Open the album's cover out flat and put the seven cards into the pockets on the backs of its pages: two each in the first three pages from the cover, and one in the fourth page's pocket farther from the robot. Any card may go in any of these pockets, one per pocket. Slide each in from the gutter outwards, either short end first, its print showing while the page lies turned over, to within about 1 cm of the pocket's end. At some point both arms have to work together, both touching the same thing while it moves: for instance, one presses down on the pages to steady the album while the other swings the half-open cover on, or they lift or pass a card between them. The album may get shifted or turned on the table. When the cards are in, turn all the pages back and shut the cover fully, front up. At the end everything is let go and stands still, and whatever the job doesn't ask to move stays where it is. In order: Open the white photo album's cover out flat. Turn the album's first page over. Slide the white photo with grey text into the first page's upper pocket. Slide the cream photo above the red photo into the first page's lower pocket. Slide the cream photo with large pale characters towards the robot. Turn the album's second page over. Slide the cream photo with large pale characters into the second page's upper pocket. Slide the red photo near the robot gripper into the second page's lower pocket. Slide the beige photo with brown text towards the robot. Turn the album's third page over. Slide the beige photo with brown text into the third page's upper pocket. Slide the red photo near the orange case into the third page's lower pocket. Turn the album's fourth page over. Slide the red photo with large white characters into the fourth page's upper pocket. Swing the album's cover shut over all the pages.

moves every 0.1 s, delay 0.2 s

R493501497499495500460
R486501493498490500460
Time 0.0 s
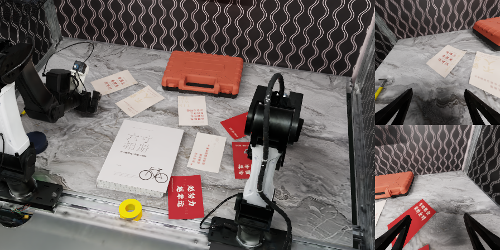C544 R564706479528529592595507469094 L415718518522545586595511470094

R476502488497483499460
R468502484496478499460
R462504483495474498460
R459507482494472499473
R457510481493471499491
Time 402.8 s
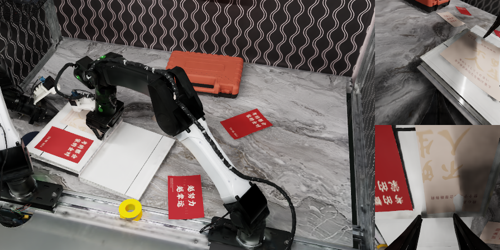C544 R437718473485599507540500592056 L398728498581557515531480407000

R508496506
R507497506
R506498507
R505497504
R504496501
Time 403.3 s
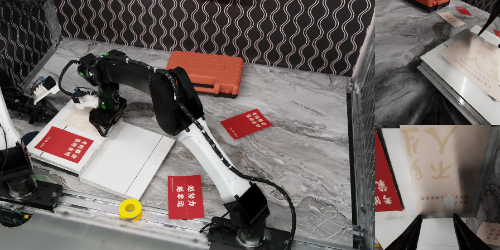C544 R439719476485599507540500592056 L398728498581557515531480407000

R502494499
R502494499
R502494499
R502495498
R502495499
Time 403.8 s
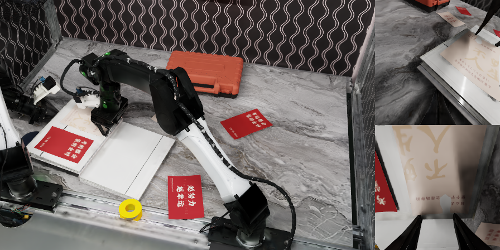C544 R439719477486599506539500592056 L398728498581557515531480407000

R502497499
R501498499
hold
hold
hold
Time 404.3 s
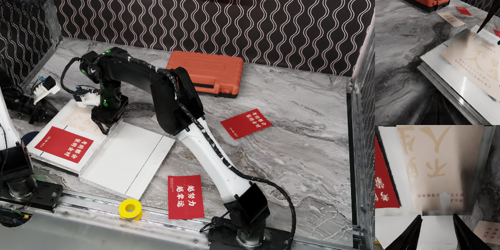C544 R440718477486599506538500592056 L398728498581557515531480407000

hold
R501502499
R502503498
R502504498
R501502500
R500500500500500500500
R500500500
hold
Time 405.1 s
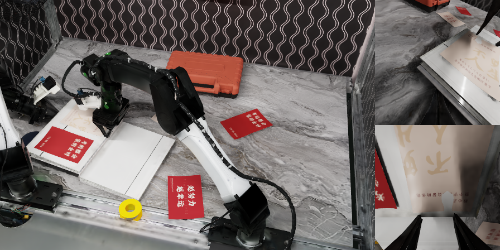C544 R440720476487599504538501592056 L398728498581557515531480407000

hold
R498500501
R496500502501500501500
R495501503
R494503503
R492505504
R492506504
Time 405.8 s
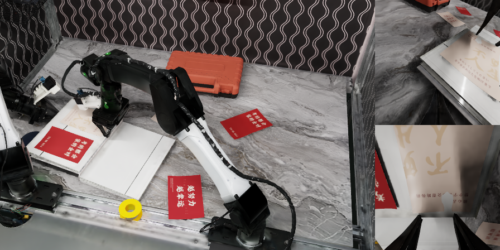C544 R440720476487599504538501592056 L398728498581557515531480407000

R493506503501501501500
R494508502
R494508502
R492508503501501501500
R492508503
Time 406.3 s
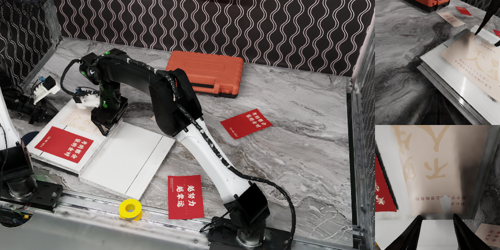C544 R439719477486599505538501592056 L398728498581557515531480407000

R494509502
R494509501
R494509501
R500500500500500500500
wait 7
R500497500500500500460
R500494500500500500460
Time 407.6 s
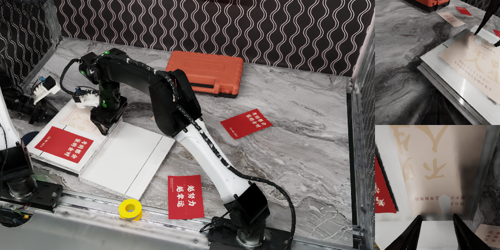C544 R439719478486599505538501592056 L398728498581557515531480407000

R501488500501500502462
R501481499501500504483
R503468498503500508500
R504455496505500512500
R510442494507500516500
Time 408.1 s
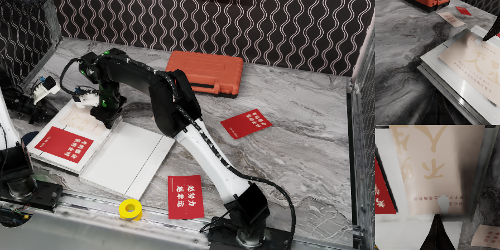C544 R438719477485599505538501592000 L398728498581557515531480407000

R513431497510500519500
R521443497511500520500
R527462495511500519500
R531482491510499517500
R519488497509498514500
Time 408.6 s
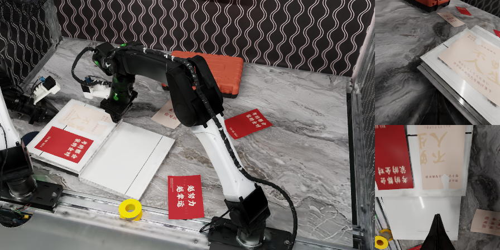C544 R449707471472596508540504592000 L398728498581557515531480407000

R516486499511498516500
R517483499513498518500
R527485492513498519500
R518480498512498516500
R516480500513498518500
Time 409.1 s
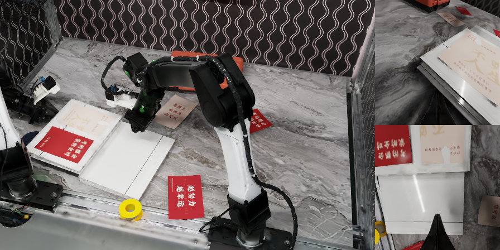C544 R463712464461592511540506591000 L398728498581557515531480407000

R518484498514498519500
R528490489513498519500
R520485495512498516500
R516483498513497517500
R518485497514496518500
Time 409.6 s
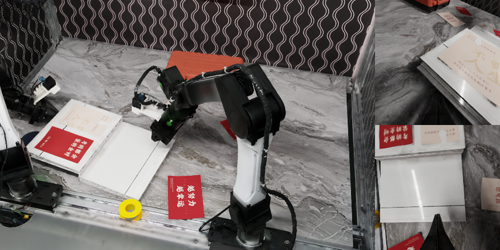C544 R477714459448584518542507591000 L398728498581557515531480407000

R527492489513496518500
R520489494512497514500
R510496497513496513500
R505505499513495512500
R505508497510496510500
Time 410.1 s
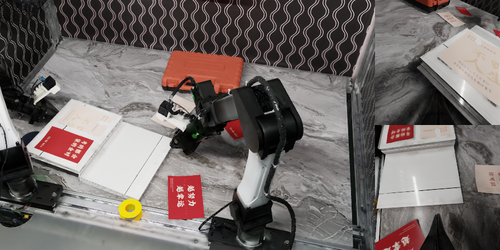C544 R487716456437574524542506591000 L398728498581557515531480407000

R503510502509497507500
R496509506509497506500
R495511505508497504500
R497506504507498503500
R496501506507499503500
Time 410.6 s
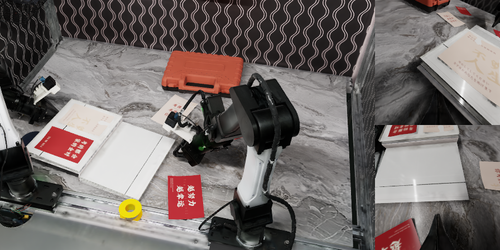C544 R489725454432569524540507592000 L398728498581557515531480407000

R495500507507499503500
R496503505506499503500
R497504503505499503500
R497500502504499503500
R495497503504499503500
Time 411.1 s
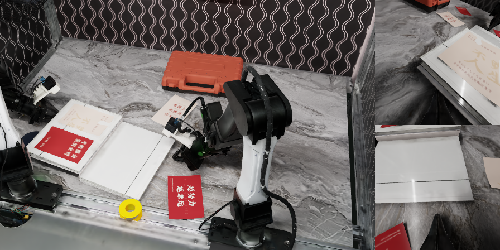C544 R488730455432568526539504592000 L398728498581557515531480407000

R493497503504499502500
R492499504503500502500
R493500502
R496500501
hold
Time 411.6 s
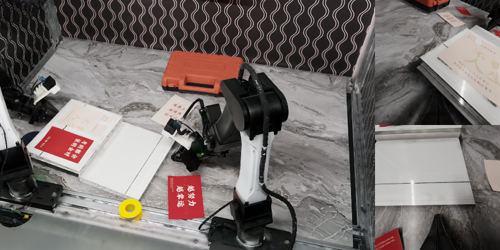C544 R486730457430565528538502592000 L398728498581557515531480407000

hold
hold
R497500500
R495500500
R494500501
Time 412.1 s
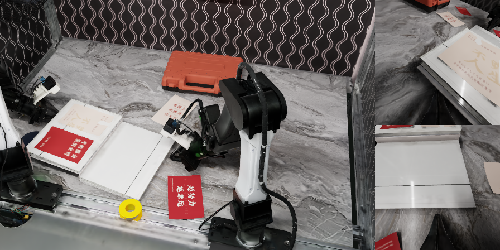C544 R486730457429565528538502592000 L398728498581557515531480407000

R494500503
R494500504
R494500505
R495500504
R496499504
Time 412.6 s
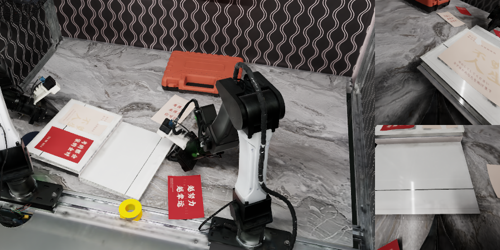C544 R483730457429565528538502592000 L398728498581557515531480407000

R497497503501501501500
R498495503502501502500
R497493503506501510500
R497490503509501517500
R497487503512500523500
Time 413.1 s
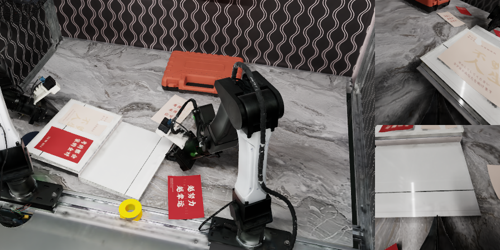C544 R482730457429564528539503592000 L398728498581557515531481407000

R496484503512499526500
R495477503511499522500
R494471503510499517500
R494463504507499510500
R494458506506499506500
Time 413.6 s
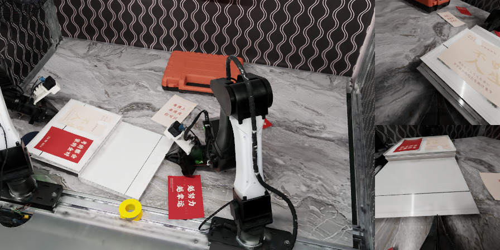C544 R482729457416543534540505591000 L398728498581557515531481407000

R492450507505498502500
R489445508505498499500
R482444510502498494500 L502499499
R479446510498498489500 L502499498
R476453509493500485500 L502499498
